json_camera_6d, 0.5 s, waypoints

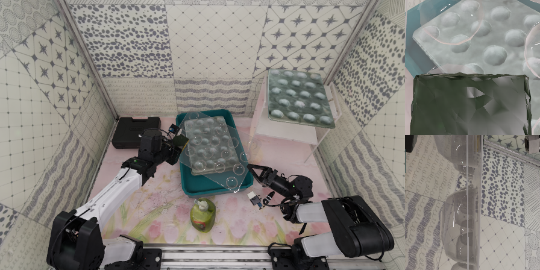R 189 127 784, -82 -49 28, -13 -32 -94, 4. L -109 45 831, 38 -24 89, 85 48 -24, 51. Camera 884, 0 -64 -77
{"right": {"position": [0.189, 0.127, 0.784], "rotation": [-0.553, 0.809, -0.199, -0.127, -0.318, -0.940], "gripper": 0.004}, "left": {"position": [-0.109, 0.045, 0.831], "rotation": [0.367, -0.847, -0.385, 0.847, 0.476, -0.238], "gripper": 0.051}}

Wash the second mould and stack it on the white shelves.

{"right": {"position": [0.188, 0.121, 0.770], "rotation": [-0.552, 0.820, -0.149, -0.113, -0.251, -0.961], "gripper": 0.000}, "left": {"position": [-0.085, 0.059, 0.812], "rotation": [0.369, -0.823, -0.432, 0.846, 0.490, -0.210], "gripper": 0.047}}
